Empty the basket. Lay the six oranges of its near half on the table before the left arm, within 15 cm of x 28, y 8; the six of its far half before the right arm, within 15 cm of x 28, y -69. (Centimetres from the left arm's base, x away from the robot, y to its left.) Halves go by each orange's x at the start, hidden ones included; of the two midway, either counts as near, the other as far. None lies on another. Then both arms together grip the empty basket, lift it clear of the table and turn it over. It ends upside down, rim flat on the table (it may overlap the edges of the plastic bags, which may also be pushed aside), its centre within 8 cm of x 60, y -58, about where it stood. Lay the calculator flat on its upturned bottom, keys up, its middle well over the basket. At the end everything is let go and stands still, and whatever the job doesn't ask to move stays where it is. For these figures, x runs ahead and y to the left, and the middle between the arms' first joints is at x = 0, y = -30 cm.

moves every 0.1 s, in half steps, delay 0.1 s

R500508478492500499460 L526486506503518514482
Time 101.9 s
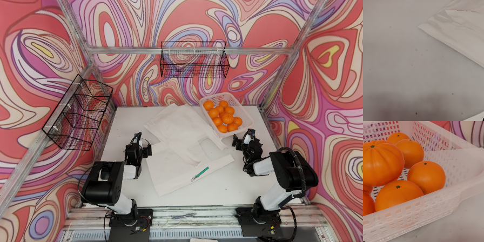C551 R592700384509527596599503490093 L438707374492546588600509505093

R501516457485500500460 L552474511507536529482
R499498450481498499476 L580460516514552543490
R497474455483496499500 L602446521520564552500
R491454470482492497500 L615434525528570557500
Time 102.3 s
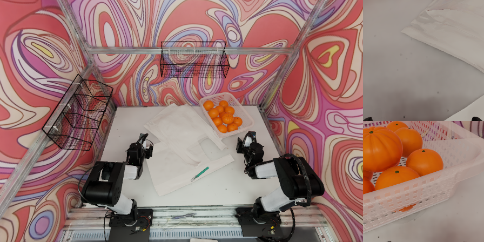C551 R592699378509532594599503490052 L445707374500545589597522489076

R488452477478486495500 L624424530534572558500
R484454497470480494500 L631422534541572558500
R481456514466472494500 L635424535545570558500
R482458527459468494500 L639434537549568558500
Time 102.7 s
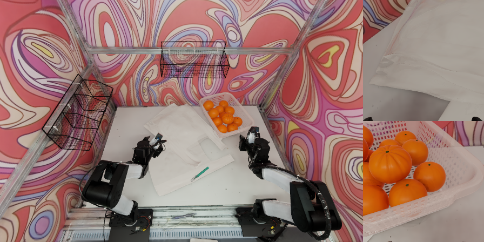C551 R591688377504537593600501495051 L463700377521538590578550461076

R483460530455464494500 L641444536549566558500
R483456534454464496500 L647450538555564556500
R483460534452462495500 L652450540557562555500
R484462532454464496500 L659460545563560552500
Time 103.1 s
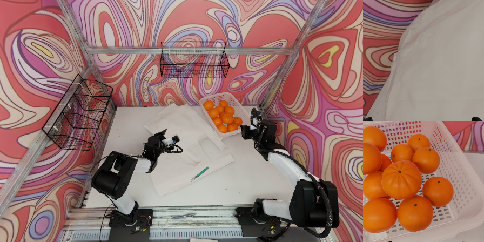C551 R590675386493550586600499509051 L485695382542529586545576453076

R486462529458466497500 L663466547563556551500
R487464525466472499500 L663482551562552548500
R489466521470476498500 L660492552558548544500
R491472516477480499500 L646500551552540537500
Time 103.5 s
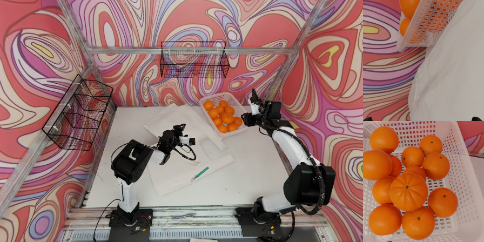C551 R589666395483563576597499522051 L510694391560520578511594467076

R494472515481484499500 L630510546545534532500
R497478512487490499500 L609510539539528527500
R501478513492494499500 L596512534532524522500
R502480510497496501500 L571504528523516512500
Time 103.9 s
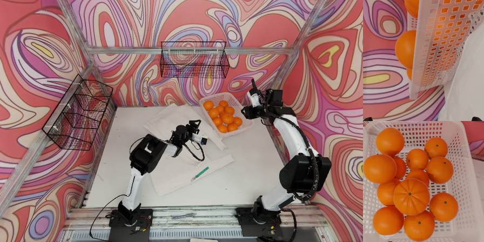C551 R589660399480568570596500528051 L529695400569514571492599489076

R504480510504500502500 L555500523516510504500
R504486506 L534502512508506501500
R502488505 L522504505
R502488505 L513508499
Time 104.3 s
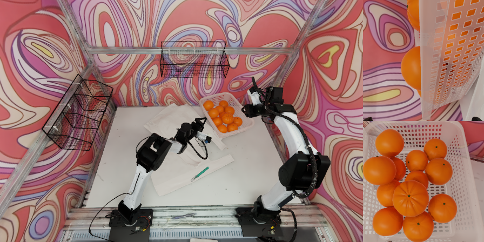C551 R589659400480569570596500528051 L536694404572509569489599498076

R502488505 L512508498
R502488505 L512508498
R502488505 L512508498
R500488504 L507506499
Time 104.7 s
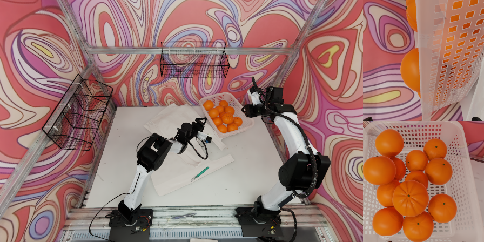C551 R589659400480569570596500528051 L537695404572509569488599499076

R500488504 L504502500
R498488504
R498488504
R498492504
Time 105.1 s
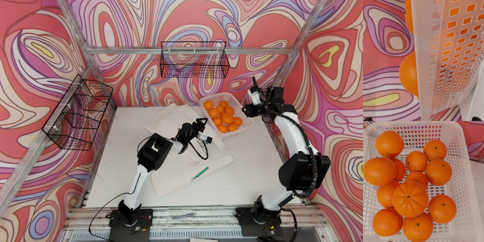C551 R589659400479568570596500528051 L538695404573509568489599499076

R499496502
hold
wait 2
R507508529505496498500 L502508505497498501494
R515514556510490498500 L509514510495496502494
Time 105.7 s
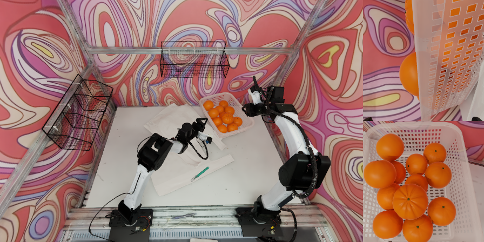C551 R589658401479567571596500528051 L538695404573509568488599499075

R528540588510490498500 L513516514494496504500
R536564604508490497500 L517514516495496502500
R541584613503490497500 L520510519
R542588617502490496500 L520506524
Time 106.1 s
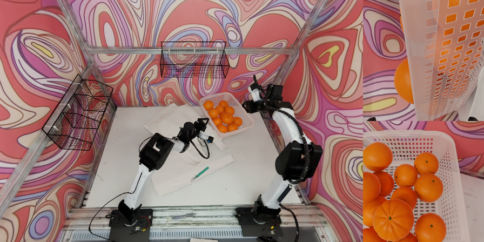C551 R594664414477565573595499531051 L541697406573511567487599497070

R541584615503492497500 L520504524
R537584609503494497500 L519504523
R526586589503498497500 L516504520498496499500
R516588574 L513504516
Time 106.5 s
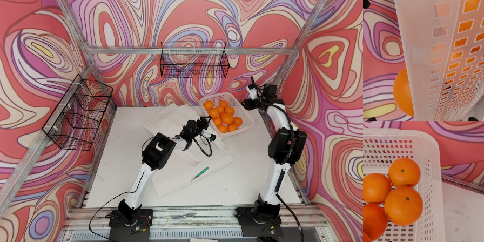C551 R602679433477564573595498532051 L545696409573511567488599498070

R505590550499500497500 L509502515500496500500
R500586537 L507496514
R495576517496500498500 L503492508501496498500
R493566506492500499500 L500492504502496496500
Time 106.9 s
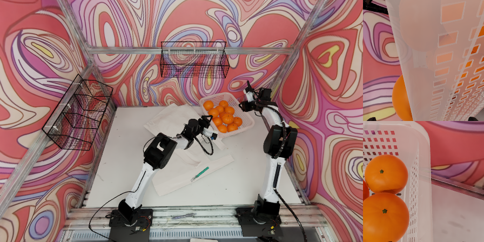C551 R604691441477564573595498532051 L547696411574510567488599498070

R494554498491500501500 L497496501
R494550493489500500500 L497498503
R494544493489500500500 L497498503
R495540491491500501500 L497498503
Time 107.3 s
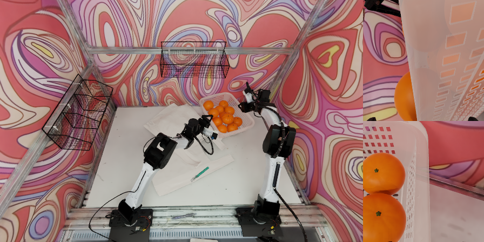C551 R604694442477564573595498532051 L547696411574510567488599498070

R494540493491500501500 L497496503
R494540493492500499500 L497496501
R494538493492500499500 L499496502
R496530494492500499500
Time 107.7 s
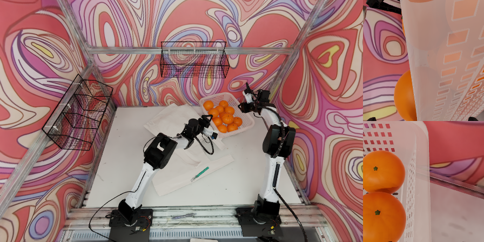C551 R604696442477565572595499532051 L547696412573510568489599498070

R495516496
R494504498
R494496498
R497496497
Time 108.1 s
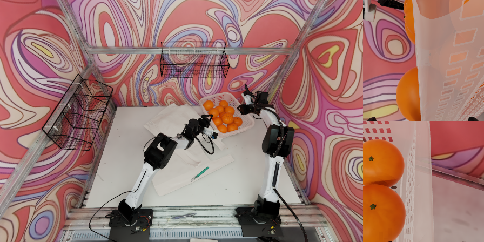C551 R604699441477567571595499532051 L547695412572509568489599499070

R499496497
R501496498
R501496498
R501494498
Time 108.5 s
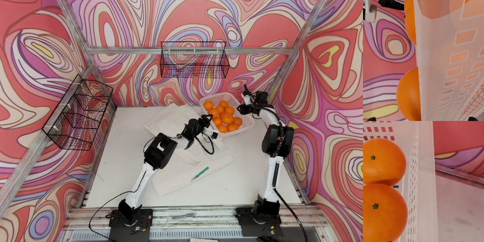C551 R603699441477567570595499532051 L547695412572509568490599499070

R502494501
R502494501
R502492501
R502492501
R502492501
R501492503
R502492501
R502492501
R502494501
R502494501502500501492 L498500499499500502492
R501494503502500501492 L498500499499500502492
R502494501502500501484 L498502499499500502484
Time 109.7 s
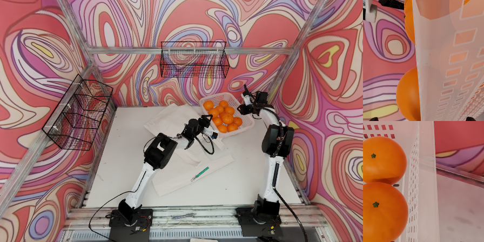C551 R603700441477568570595499532046 L547695412572509568490599499065

R501494503502500501484 L498502499499500502484
R501494503502500501484 L498502499499500502484
R499494502502500501484 L498502499499500502484
R499494502502500501484 L498502499499500502484
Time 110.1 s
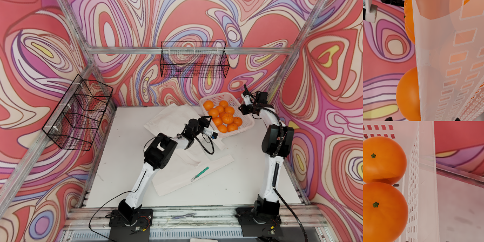C551 R603700441477568570595500532023 L547695412572509568490599499041

R501494503502500501488 L498502499499500502484
R502494501502500501492 L498500499500500500484
R501494503502500501492 L500494500502500501484
R499494502502500501492 L502490501503500499487
